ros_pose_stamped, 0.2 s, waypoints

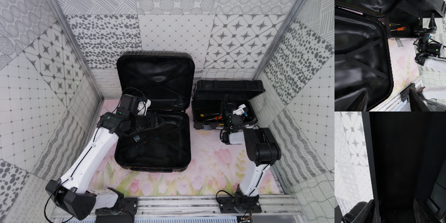R 512 -297 241, 96 -4 27, 27 -3 -96, 53. L 294 99 313, 38 -66 -65, -18 -74 64, 55. Camera -104 58 895, 62 -1 -78, -1 -100 0
right_pose: {position: {x: 0.5121, y: -0.2974, z: 0.2408}, orientation: {x: -0.422, y: 0.429, z: -0.580, w: 0.548}}
right_gripper: {position: 0.0532}
left_pose: {position: {x: 0.2937, y: 0.0990, z: 0.3128}, orientation: {x: 0.909, y: -0.016, z: 0.215, w: 0.358}}
left_gripper: {position: 0.0550}

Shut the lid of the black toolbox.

right_pose: {position: {x: 0.5488, y: -0.3008, z: 0.2715}, orientation: {x: -0.419, y: 0.411, z: -0.590, w: 0.555}}
right_gripper: {position: 0.0470}
left_pose: {position: {x: 0.2936, y: 0.0990, z: 0.3130}, orientation: {x: 0.909, y: -0.019, z: 0.214, w: 0.357}}
left_gripper: {position: 0.0555}
